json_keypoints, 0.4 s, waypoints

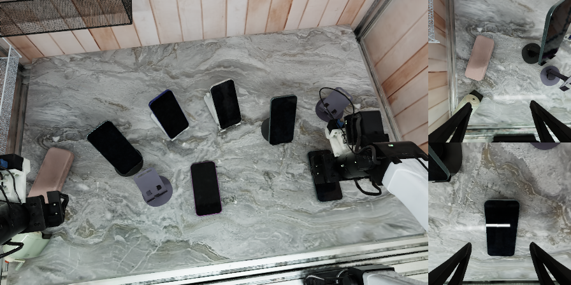R 280 -322 64, 15 -1 -99, -1 -100 1, 93. L 271 363 173, 41 0 -91, 0 -100 0, 93. Camera 151 2 771, 33 -4 -94, -13 -99 -1
{"right": {"points": [261.7, -320.7, 183.0, 280.6, -265.7, 63.8, 279.7, -378.6, 65.0]}, "left": {"points": [222.0, 362.7, 282.3, 271.2, 306.1, 172.9, 271.7, 419.2, 173.1]}}

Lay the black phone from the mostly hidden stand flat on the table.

{"right": {"points": [266.9, -263.0, 229.0, 356.9, -203.3, 151.8, 358.0, -316.6, 148.7]}, "left": {"points": [221.9, 362.7, 282.3, 271.2, 306.0, 172.9, 271.8, 419.3, 173.2]}}
